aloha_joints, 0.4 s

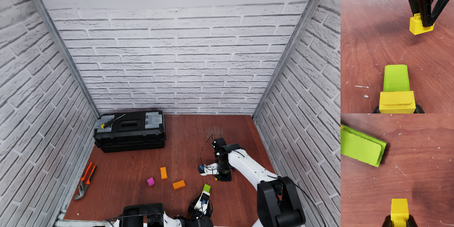R joints 15 97 67 -61 0 -74, 281 -234 68, -2 -1 -100, 100 -4 -2, 14. L joints -82 129 60 39 -53 -25, 195 -150 17, 85 -40 -34, -43 -90 -1, 30. Camera -53 -12 891, 69 4 -72, 3 -100 -3
[-1.438, 2.255, 1.042, 0.673, -0.917, -0.428, 0.34, 0.263, 1.685, 1.171, -1.069, -0.005, -1.286, 0.16]

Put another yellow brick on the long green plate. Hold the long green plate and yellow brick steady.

[-1.438, 2.255, 1.042, 0.674, -0.918, -0.428, 0.00, 0.400, 1.645, 1.149, -1.076, -0.001, -0.825, 0.00]
